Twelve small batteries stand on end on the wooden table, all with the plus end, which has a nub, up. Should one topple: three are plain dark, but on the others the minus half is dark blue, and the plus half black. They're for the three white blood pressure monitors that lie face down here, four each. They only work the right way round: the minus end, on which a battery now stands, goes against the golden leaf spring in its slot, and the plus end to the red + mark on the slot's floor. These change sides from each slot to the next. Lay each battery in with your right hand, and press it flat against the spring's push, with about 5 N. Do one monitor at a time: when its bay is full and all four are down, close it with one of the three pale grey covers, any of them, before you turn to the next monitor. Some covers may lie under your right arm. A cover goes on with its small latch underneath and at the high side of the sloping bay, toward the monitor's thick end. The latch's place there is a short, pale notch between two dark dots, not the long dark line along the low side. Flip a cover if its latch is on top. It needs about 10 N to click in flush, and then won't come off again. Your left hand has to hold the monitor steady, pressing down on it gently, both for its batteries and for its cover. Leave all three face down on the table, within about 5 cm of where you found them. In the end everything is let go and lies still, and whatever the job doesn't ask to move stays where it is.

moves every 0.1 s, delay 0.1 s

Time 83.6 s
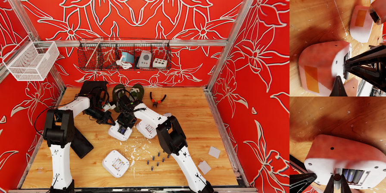C548 R461707371455589500582541459009 L452703375570569484563429469000

R502501499 L492517493497501507500
R502501499 L492517493497501507500
R502501499 L492517493497501507500
R502501499 L492517493497501507500
R502501499 L492517493497501507500
R502501499 L492517493497501507500
R502501499 L492517493497501507500
R502501499 L492516493497501507500
R502501499 L492517493497501507500
R502501499 L492517493497501507500
R503501501 L492517493497501507500
R504501504500501500491 L492517493497501507500
R504501504 L492517493497501507500
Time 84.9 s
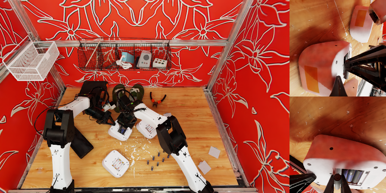C548 R461708371455590500582541459009 L452703375570569484563429469000

R503501503 L492517493497501507500
L492517493497501507500
L492517493497501507500
L492517493497501507500
